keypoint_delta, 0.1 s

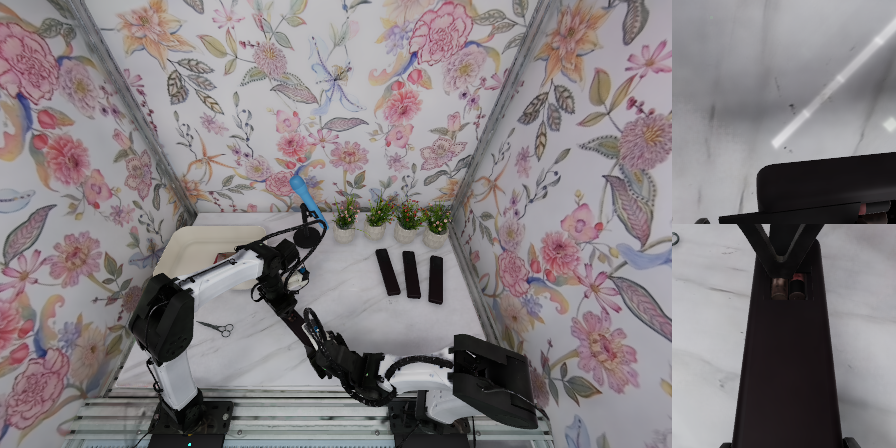R -63 790 278, -58 56 60, 72 -1 70, 47. L -167 782 376, 9 99 -11, 69 -15 -71, 63. Camera 870, 0 73 68, 100 0 0

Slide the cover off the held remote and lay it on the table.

R500500500533500532467500468 L498500503492503512504497499
